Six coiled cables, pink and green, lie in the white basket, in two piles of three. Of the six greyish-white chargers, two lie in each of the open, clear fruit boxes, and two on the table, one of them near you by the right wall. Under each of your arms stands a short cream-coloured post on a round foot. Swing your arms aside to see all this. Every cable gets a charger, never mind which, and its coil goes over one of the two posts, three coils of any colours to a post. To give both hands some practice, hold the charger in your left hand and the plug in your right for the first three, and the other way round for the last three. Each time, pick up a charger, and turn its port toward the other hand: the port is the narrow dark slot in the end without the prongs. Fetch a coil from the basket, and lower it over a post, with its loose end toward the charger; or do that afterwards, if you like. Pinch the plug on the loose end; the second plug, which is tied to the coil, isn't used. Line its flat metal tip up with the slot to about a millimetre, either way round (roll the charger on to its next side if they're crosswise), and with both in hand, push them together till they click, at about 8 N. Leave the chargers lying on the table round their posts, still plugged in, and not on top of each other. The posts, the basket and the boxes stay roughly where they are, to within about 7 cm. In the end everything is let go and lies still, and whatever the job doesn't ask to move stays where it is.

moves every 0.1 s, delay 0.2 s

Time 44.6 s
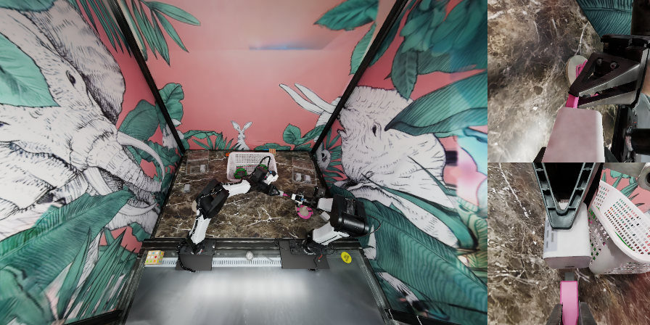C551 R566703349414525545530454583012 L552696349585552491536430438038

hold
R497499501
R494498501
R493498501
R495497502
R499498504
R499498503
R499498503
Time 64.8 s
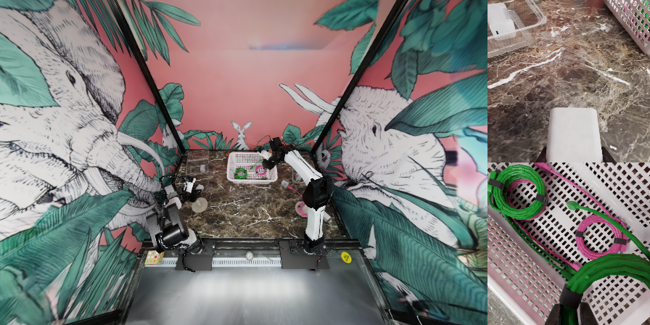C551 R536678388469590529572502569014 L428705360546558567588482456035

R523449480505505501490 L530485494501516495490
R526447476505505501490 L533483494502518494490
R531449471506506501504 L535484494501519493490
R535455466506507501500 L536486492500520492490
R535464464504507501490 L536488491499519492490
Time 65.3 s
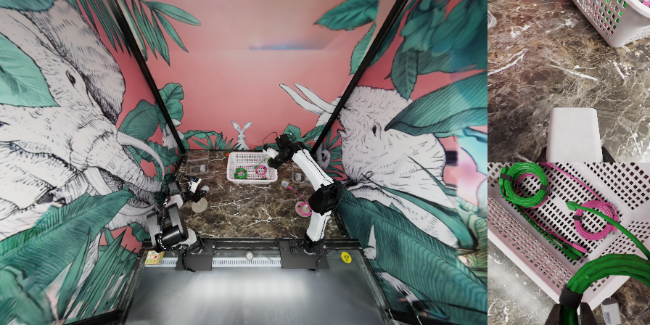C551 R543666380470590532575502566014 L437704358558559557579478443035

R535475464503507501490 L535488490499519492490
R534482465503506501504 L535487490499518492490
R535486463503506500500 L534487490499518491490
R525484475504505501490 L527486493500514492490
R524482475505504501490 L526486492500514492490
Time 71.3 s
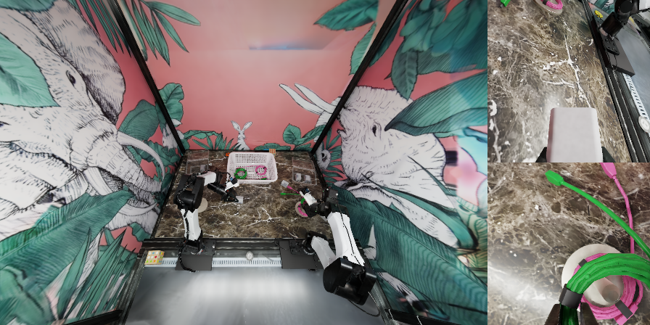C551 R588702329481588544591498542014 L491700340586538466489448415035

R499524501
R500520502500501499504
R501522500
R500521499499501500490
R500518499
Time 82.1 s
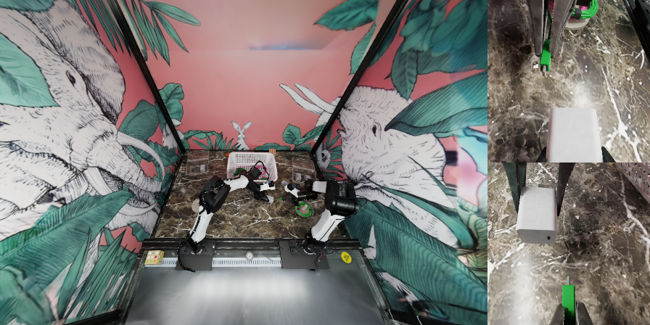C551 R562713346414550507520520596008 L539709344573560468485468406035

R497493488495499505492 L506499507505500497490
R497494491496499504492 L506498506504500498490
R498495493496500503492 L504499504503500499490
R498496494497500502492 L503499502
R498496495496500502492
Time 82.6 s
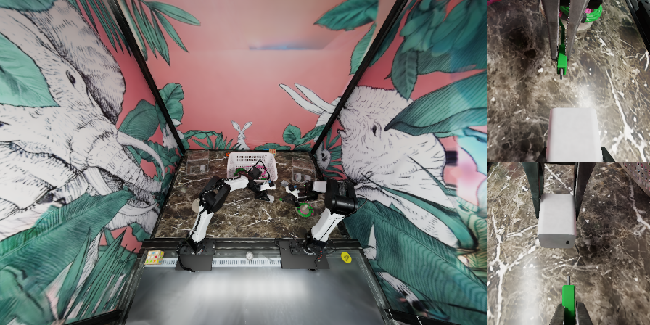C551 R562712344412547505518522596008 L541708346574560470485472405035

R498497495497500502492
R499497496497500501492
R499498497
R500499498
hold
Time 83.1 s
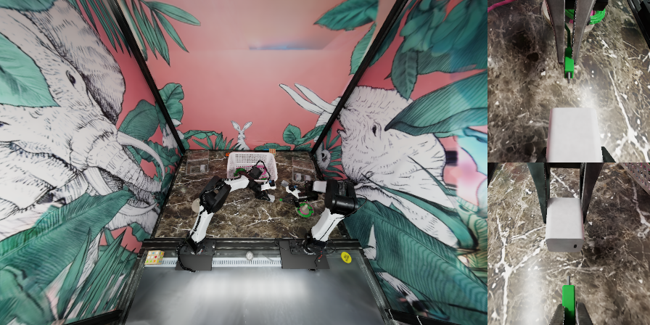C551 R561711343411546504517525595008 L541708346574560471485472405035

hold
hold
hold
R499500501 L502499497500500497490
R498500501 L505498495500500495490
R498500501 L505498495500500495490
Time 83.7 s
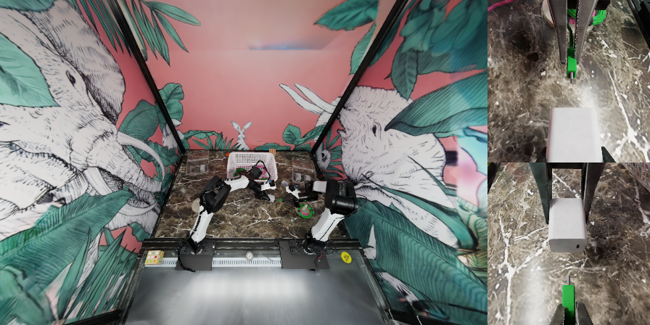C551 R561711342411546504517526595008 L541708346575560471485473405035

R497500501 L505497492499500495490
R497500501 L507494493499500494490
R497500501 L507494492499500494490
R497500501 L508492492499500494490
R496500501 L507491493499501494490
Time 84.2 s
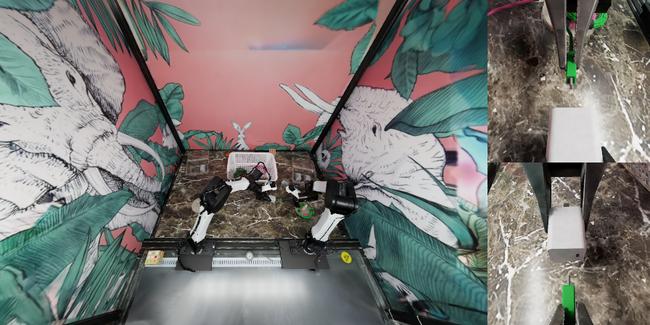C551 R561711342411546504518527595008 L544710345577558472485475404035

R495499501 L506491494499501495490
R495500501 L504492495499501496490
R496499500 L502493495498501497490
R497499500 L501494495498501497490
R497499499 L500494496498501497490
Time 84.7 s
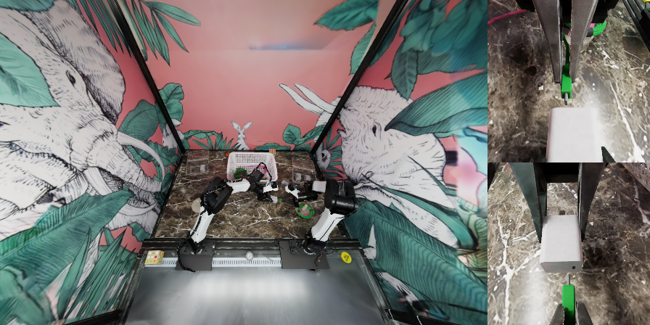C551 R561711343411546504518526595008 L546709344578556473484475404035

R497498499 L500494496498501497490
R498498499 L500494495498501497490
L499495496
L499496497
L500494499
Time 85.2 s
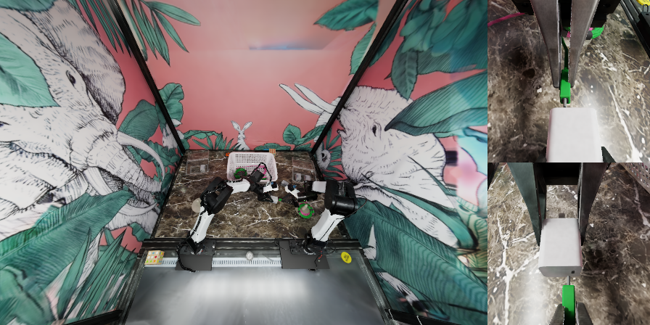C551 R560711343411546504518525595008 L546709343579554471484474405035

L500494500
L500495501
L500495501
L500495501
L500495501
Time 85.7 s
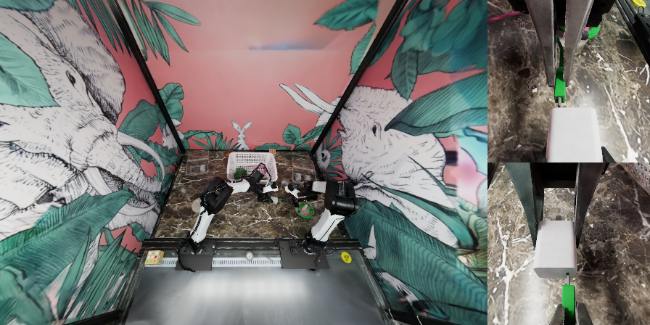C551 R560711343411546504518525595008 L546709343579554471483473405035

L500496501
hold
hold
hold
hold
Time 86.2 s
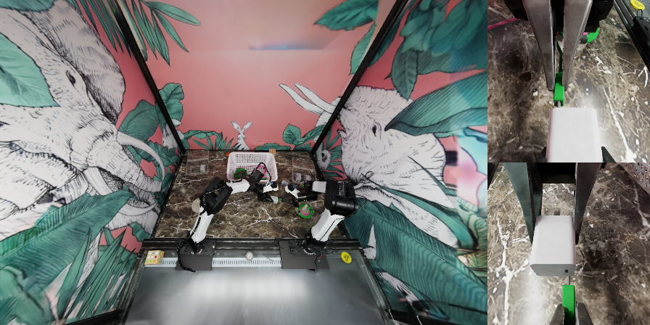C551 R560711343411546504517525595008 L546707343580553471483474405035

hold
R498500500
R497499499
R497499499
hold
hold
R500501502
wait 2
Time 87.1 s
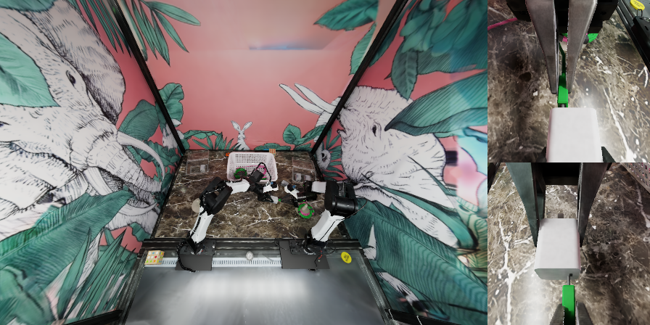C551 R559711342411546504517526595008 L546707343580553471483474405035

hold
hold
hold
hold
R498500500
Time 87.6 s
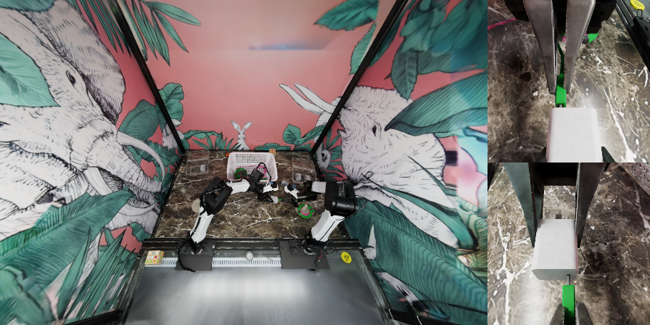C551 R559711343411546504518525595008 L546707343580553471483474405035

R496500501
R497500501
R498499501
hold
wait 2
R496497501501501503492 L503498498501501499490
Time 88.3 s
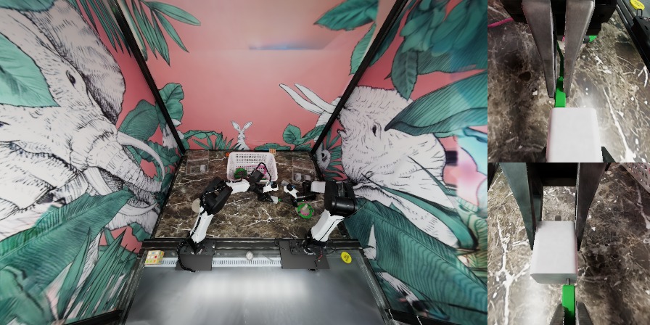C551 R558711343411546504518526595008 L546707343580553471483474405035

R491496502502501505492 L507495496502503497490
R490493502502500506492 L511492494503504495490
R489490503502500507492 L514489492503505493490
R490489503502500507492 L515488492504505493490
R491489503503500507492 L515488492504505493490
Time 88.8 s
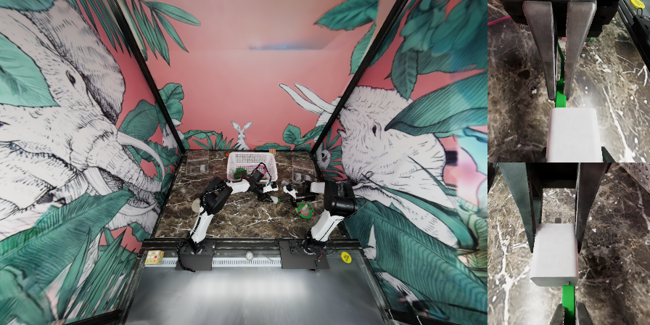C551 R557711343411545504518526595008 L546708343579554471483473405035

R491489503503500507492 L515488492504505493490
R491488503503500507492 L515487492503505492490
R491488503502500507492 L515487492503506492490
R493490502502500505492 L512490494503504494490
R495493502501500504492 L508493496502503495490
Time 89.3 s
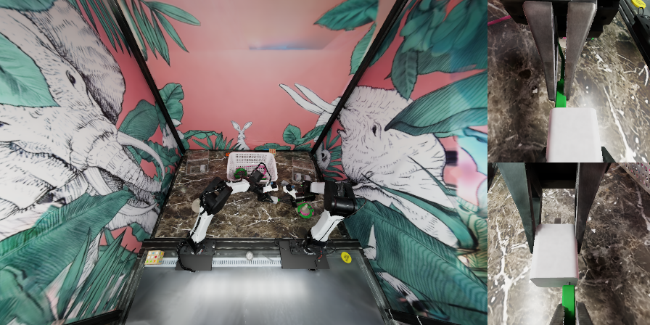C551 R557711343411545505518526595008 L546708343579554471483474405035

R496495501501500503492 L506494497501502497490
R498496501501500502492 L504496499501502497490
R499498501501500501492 L502498500501501498490
R500499501501500500492 L500499501500500499490
R501500500 L499500502
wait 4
L499500501500500500529
L499500501500500500529
L498501501500500501520
L496504502
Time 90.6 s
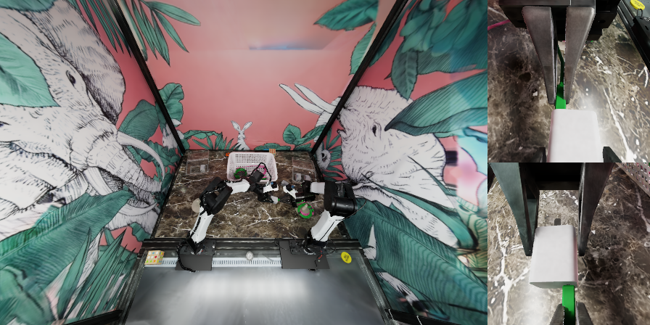C551 R557711343411545505518526595008 L547707343580552471482475405062

L491502504499498503500
L485501505499498503500
L473495506499499503500
L461489508499499503500
L465489505498499503500
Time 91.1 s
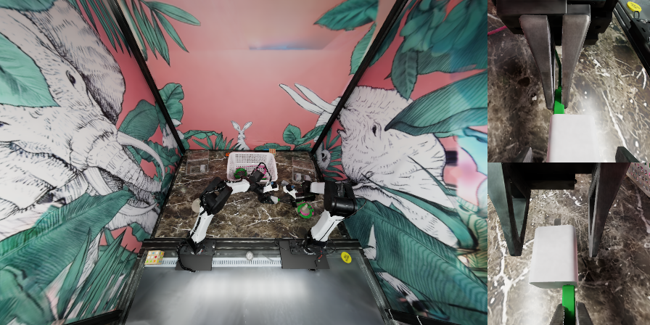C551 R557711343411544505518525595008 L546706343580552471481476405062

R500500498500499499492 L462489503497498504500
R499501495502498498492 L460492500496497505500
R499502494502497497492 L458495498495497506500
R499504489505495495492 L455492504494493508500
R499507485507493494492 L455491508493490509500
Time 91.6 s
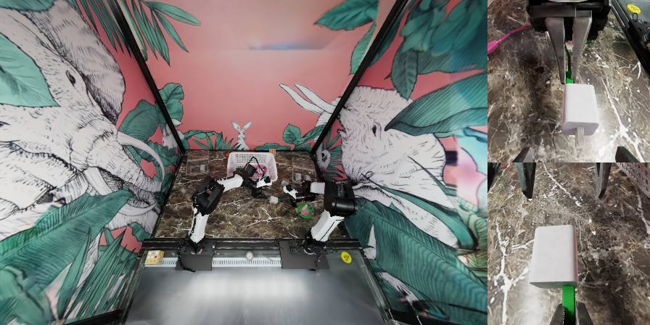C551 R557711342411544505517523596008 L533699349581552475485477404062

R499509482508492492492 L457493507492490510500
R499511480510491491492 L456494509491487511500
R500512480511490490492 L456496511491485513500
R500513481511490490492 L458496512492485513500
R501515484510491490492 L457494515491483514500
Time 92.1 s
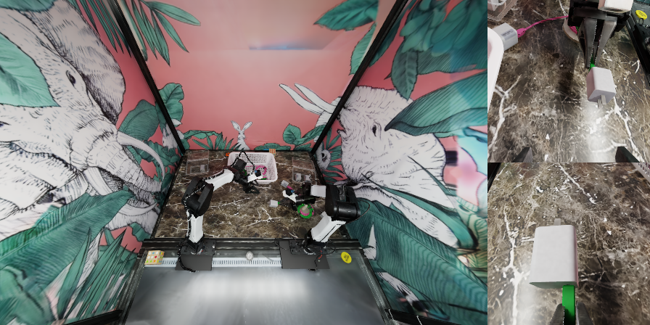C551 R555712335413549503510511599008 L518691356581556484500473404062

R501517486509492491492 L457493517491483514500
R502517488507493491492 L459493517492483514500
R502517493505495493492 L462496513492484513500
R502515497504496494492 L466500509492486512500
R503514499502497495492 L471502506492488511500
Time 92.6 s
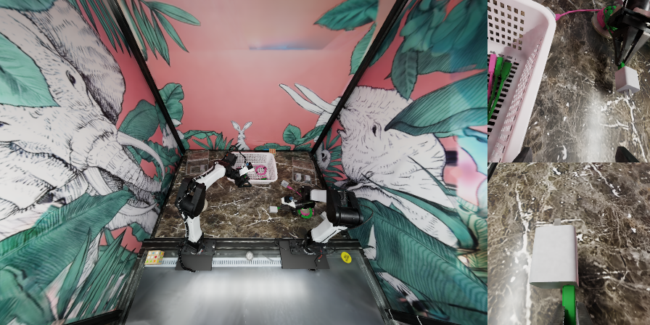C551 R555715330416554501503502600008 L507687364578562494518469406062

R503514499501498495492 L474503506493489510500
R502514498500498496492 L477503504494491509500
R502514496499498496492 L480503502495492508500
R502514496498499496492 L481503502495492507500
R502513497498499496492 L482503502495493507500
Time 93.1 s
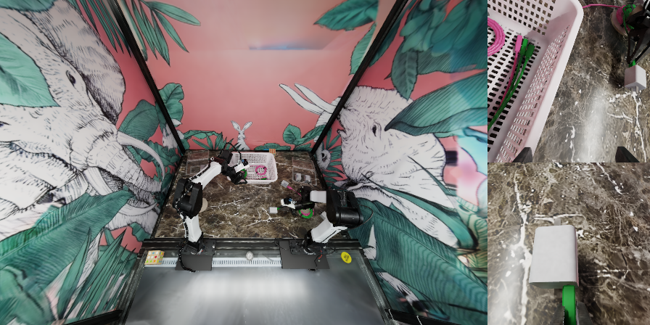C551 R555717330416555503501498600008 L500686367574567499529467410062

R502513497497499496492 L482502503496493507500
R502514497497499496492 L482502504496493507500
R502513497497499496492 L484504501496493506500
R502512497497499496492 L486504499496494506500
R502510496497499496492 L489505498496495505500
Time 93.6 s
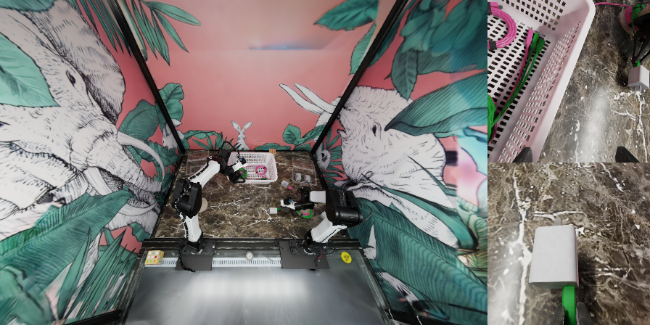C551 R555718331416555503501497600008 L498686369573569501533467412062

R502510496496499496492 L490504497497496505500
R502510496496499496492 L490504497497496505500
R502510496496499496492 L490504497497497505500
R502508497497499497492 L491504497497497504500
R501505499 L493504498497498503500
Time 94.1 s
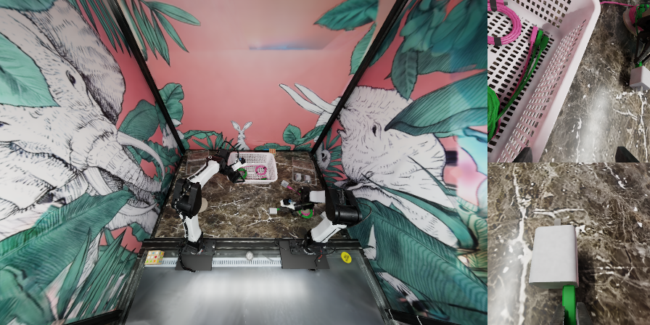C551 R555720330417556501500499600008 L496686369571571502536467413062

R501502500 L496503498
L499502498
hold
hold
hold
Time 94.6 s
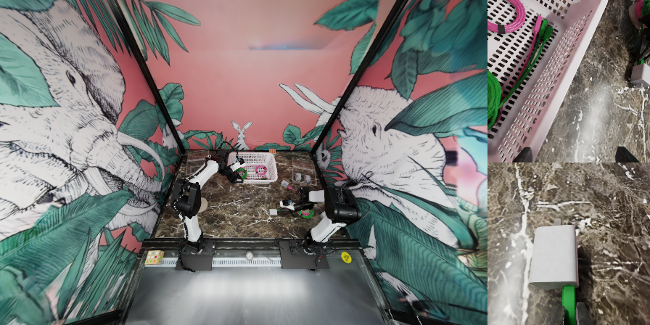C551 R555720329418557500500500600008 L495687369569572502538466414062

R500500501500500500514 L495500503500498501492
R500499501500500500514 L489500507499495502492
R500499501500500500512 L476500515498490505500
L467499521497486507500
L470498520498487506500
R501495499 L470499522498487507500
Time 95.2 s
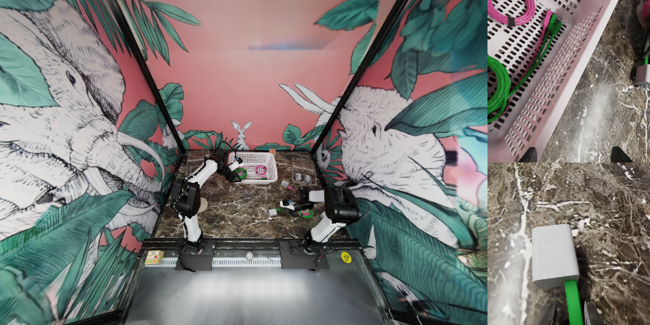C551 R555720330418557500500500600021 L487687373565575507548466419055

R501490499 L468503522496486508500
R502488499 L468503522496486508500
R503479502501501499500 L465510525495484508500
R503471504501502499500 L463519524493484509500
R503469504 L466522523492485509500
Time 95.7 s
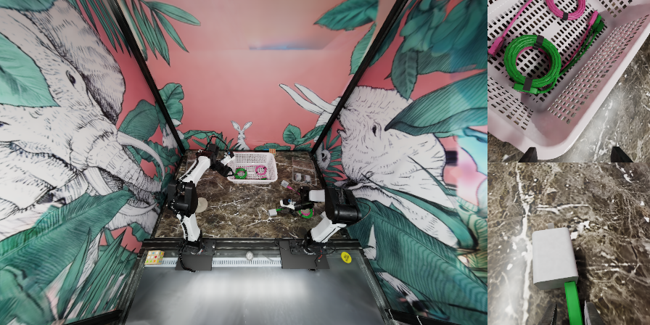C551 R555718330418557499500501600021 L476683380558580517563470428055

R498470512498505497516 L464523524492484509500
R494472518495508496516 L464522525493484509500
R492474522495510495509 L465522524493484509500
R489476528495512493500 L465522523494485509500
R488478533495514492500 L465523522494485508500
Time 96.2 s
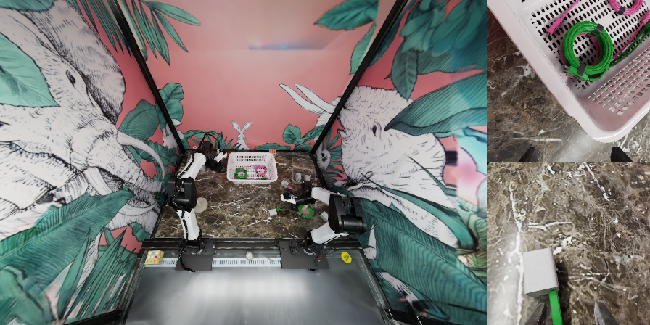C551 R554706336420560504504499600037 L462688389545586523579473445055

R486479540496516492500 L465523523494485508500
R491484534498514494500 L473520518495488506500
R492484536499514493500 L473520518494488507500
R491483538499515493500 L472521518494487507500
R487479544499515492500 L467522523494486508500
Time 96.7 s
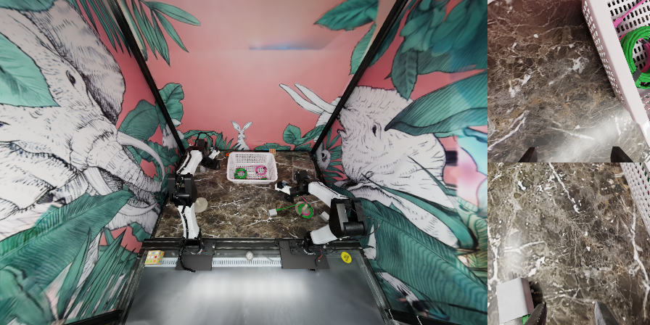C551 R549700346426567509517506598037 L451692396533591526589479460055

R491485536500513494500 L473522517494488506500
R492488537499514493500 L471522516494488507500
R491488539498515492500 L470522516494487507500
R486484546499516492500 L466523520494485508500
R491487536500513494500 L472522515494488506500
